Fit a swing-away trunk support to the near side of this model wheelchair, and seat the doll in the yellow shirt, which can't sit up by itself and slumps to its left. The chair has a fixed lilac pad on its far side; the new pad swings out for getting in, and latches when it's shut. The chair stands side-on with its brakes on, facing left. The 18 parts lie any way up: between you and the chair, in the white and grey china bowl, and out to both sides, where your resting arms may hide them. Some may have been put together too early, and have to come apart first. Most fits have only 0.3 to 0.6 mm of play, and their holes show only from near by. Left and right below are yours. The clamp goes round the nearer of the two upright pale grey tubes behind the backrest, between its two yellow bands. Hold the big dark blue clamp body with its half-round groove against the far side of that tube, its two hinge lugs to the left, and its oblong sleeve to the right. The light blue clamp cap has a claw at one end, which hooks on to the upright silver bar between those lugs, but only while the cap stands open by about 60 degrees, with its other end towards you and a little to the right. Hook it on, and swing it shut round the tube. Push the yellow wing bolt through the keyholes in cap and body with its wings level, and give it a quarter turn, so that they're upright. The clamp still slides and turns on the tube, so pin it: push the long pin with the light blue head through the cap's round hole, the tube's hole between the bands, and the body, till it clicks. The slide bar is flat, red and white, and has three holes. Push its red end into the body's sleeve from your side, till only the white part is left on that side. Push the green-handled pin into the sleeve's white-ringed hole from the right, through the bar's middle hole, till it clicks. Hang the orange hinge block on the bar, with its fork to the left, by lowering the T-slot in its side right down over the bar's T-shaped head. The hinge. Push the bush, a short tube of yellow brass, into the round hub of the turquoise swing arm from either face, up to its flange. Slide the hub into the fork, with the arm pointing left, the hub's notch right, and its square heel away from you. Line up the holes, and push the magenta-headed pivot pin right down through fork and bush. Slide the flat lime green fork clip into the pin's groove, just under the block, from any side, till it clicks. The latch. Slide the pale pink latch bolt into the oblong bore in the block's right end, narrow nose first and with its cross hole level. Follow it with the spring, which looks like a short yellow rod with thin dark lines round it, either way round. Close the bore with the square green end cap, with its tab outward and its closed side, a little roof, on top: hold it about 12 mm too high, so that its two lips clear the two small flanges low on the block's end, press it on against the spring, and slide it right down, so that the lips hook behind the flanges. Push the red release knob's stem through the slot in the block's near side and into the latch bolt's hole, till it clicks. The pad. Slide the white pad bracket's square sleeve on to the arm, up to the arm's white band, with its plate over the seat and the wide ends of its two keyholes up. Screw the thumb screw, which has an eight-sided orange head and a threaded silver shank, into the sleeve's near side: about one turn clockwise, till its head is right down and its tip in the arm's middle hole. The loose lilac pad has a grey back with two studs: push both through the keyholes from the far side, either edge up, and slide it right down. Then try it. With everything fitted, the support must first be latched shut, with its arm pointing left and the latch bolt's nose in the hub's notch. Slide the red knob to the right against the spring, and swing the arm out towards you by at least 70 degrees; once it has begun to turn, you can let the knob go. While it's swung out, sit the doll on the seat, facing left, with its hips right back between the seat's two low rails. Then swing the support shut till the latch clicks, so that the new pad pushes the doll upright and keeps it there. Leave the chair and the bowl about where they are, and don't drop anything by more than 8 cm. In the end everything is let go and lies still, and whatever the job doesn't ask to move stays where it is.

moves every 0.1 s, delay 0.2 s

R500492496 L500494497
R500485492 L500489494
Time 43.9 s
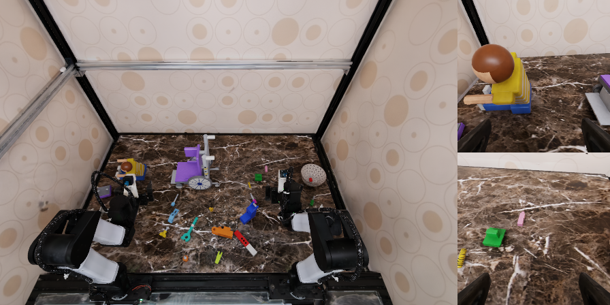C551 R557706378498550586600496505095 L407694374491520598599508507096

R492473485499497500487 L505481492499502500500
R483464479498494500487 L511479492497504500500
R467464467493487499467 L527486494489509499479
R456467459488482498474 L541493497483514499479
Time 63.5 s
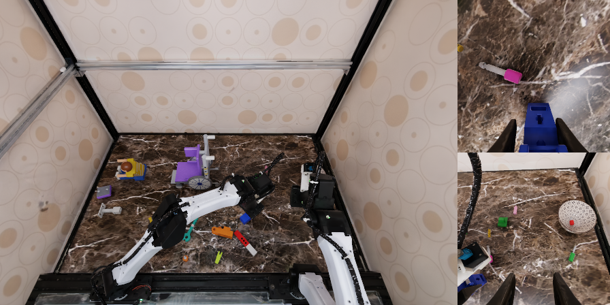C551 R566670353503566575600500496041 L528710350522596517563499422041

L498505498
L500502499
hold
L501499499500500500495
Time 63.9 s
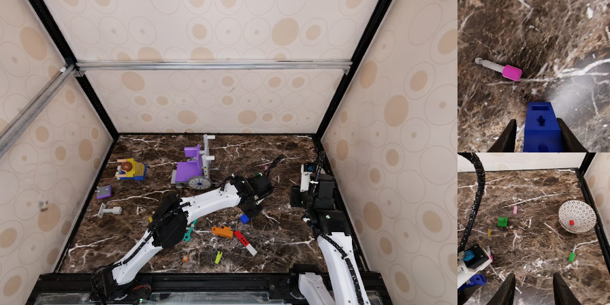C551 R566670353503566575600500496041 L527712350520597516563500422041

L501499499500500500495
L501498500500500500490
L501498500500500500490
L501498500500500500490
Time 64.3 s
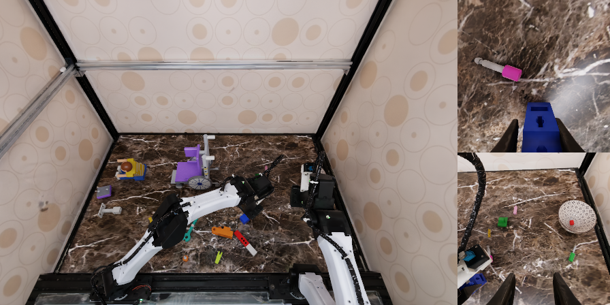C551 R566670353503566575600500496041 L527713350520597516563500422034

L501498500500500499490
L501498500500500499495
L501498499500500499495
L501498499500500499495
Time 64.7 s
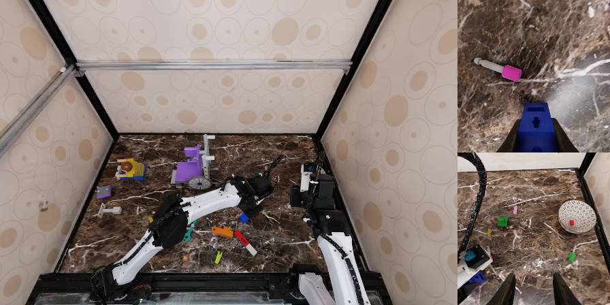C551 R566670353503566575600500496041 L527713350520597516563500422030

L501498500500500499505
L500498500
L501498500
L501498499
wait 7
L500486501
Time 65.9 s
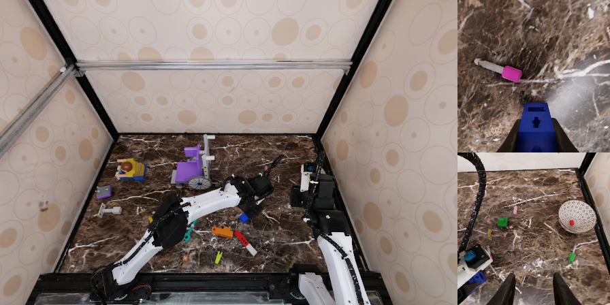C551 R566670353503566575600500496041 L527713350521597516563500422030

L500474501500501499500
R491502503495498507500 L499460513502505491500
R482505505491497514500 L499452525504510483500
R467508510484497525500 L492448534508515475500
R454516510477496534500 L491443541513518469500
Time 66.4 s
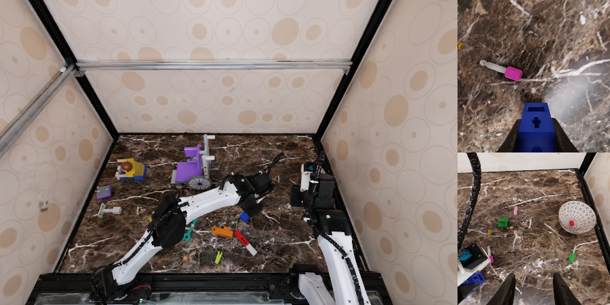C551 R565669354502565576600502496041 L527709351523596515562498421030

R441519512473496543500 L491441538519521466500
R433520512471498550500 L496439533524524465500
R427515512470499554500 L494440526530526466500
R425511513469500556500 L491439522534526466500
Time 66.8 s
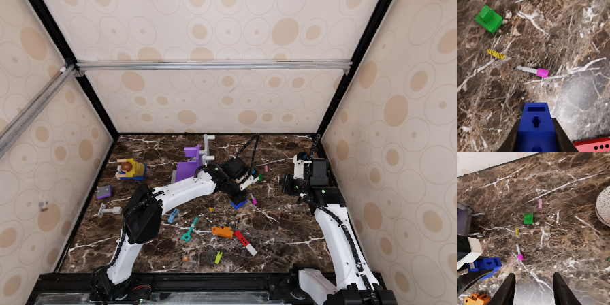C551 R551672362473575560593536497041 L515698361549586518550490414030

R426507513468499556500 L485440517539526467500
R427502512468498555500 L482438514543526467500
R431498508467496554500 L480440508549525469500
R435495505465494552500 L479441503553525470500
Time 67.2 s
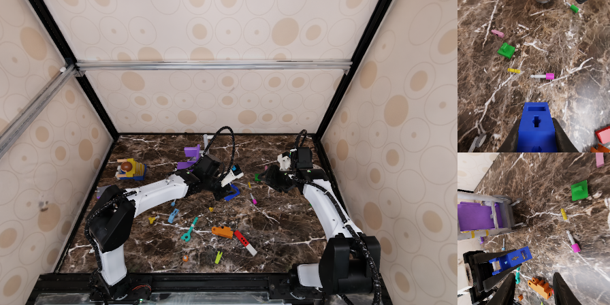C551 R530678368435566537564574478041 L504691365572564524531501405030

R441493499464490548500 L480445497554523474500
R447493494462487545500 L482447494554521476500
R454493490466486537500 L486450491551519479500
R461493487471486531500 L488454489548517482500
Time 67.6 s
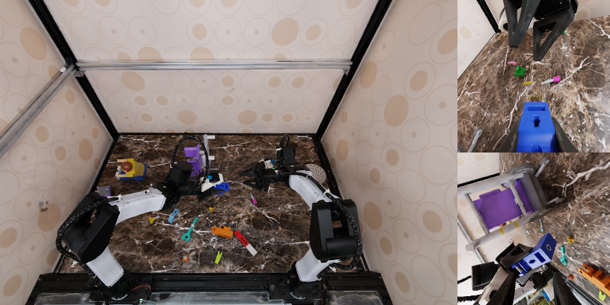C551 R514680370411543517532584456041 L495687364587540529519527406030

R469493487480489521500 L490458489542514485500
R476497488487493513500 L490463489538511488500
R482501491491496507500 L492469491531509490500
R485505493493497504500 L494475492526507492500
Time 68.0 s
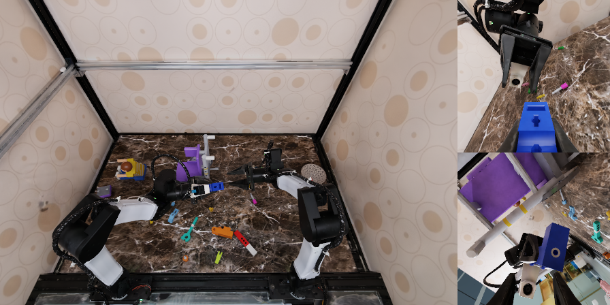C551 R500678368402518499515578439041 L489681360595516527513559420030

R492508494494498502500 L497480496519505494500
R497511494494499501500 L499485498514504496500
R500514494493499500500 L500490501509502498500
R501515494493499500500 L500493502507502499500
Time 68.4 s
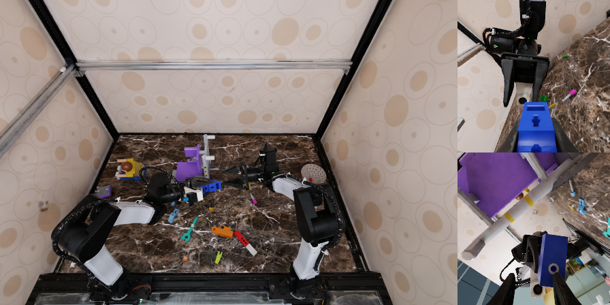C551 R496676368401514498513578439041 L487676358597506524513571430030

R501515494494499500500 L500495503505501499500
R501515494494499500500 L500495503505501499500
R501513494494499500500 L500496503504501499500
R501507496496499500500 L500497503503500499500
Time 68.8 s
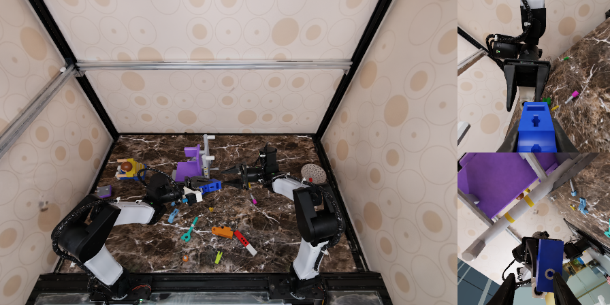C551 R496677368401514498512577437041 L487675357597505523513572432030

R501501498 L501497503
L501496502
L501497502
L501498502
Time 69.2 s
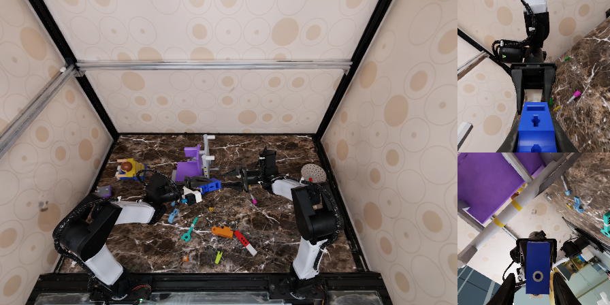C551 R496679367401514496513574434041 L487675358597503523513574434030

hold
hold
hold
hold
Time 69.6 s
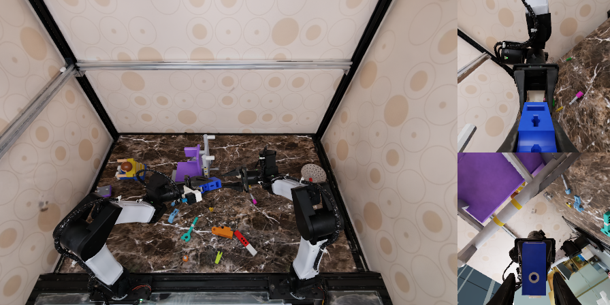C551 R496679366401514496513574434041 L487674358597503523513575435030

R492501500
R485502499501501499500
R483502499
R482503500501502498500
R485503503501503498500
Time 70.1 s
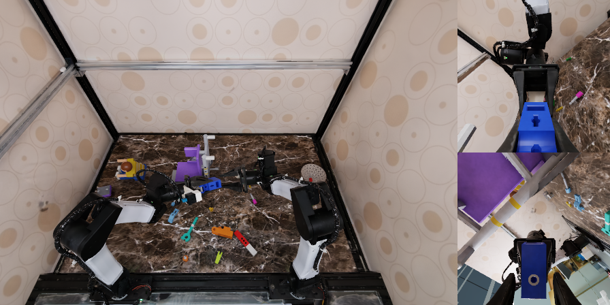C551 R493679365401514494514574434041 L487674358597503523513575435030

R487503504501504498500
R488503504501504498500
R489502504501504499500
R489503504501504499500
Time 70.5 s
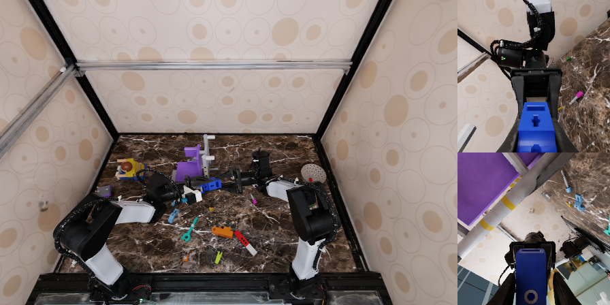C551 R489680364401515495515574434041 L487674358597503523513575435030

R489503504501504499500
R491503504501503499500
R494502504501503499500
R497501504501503499500
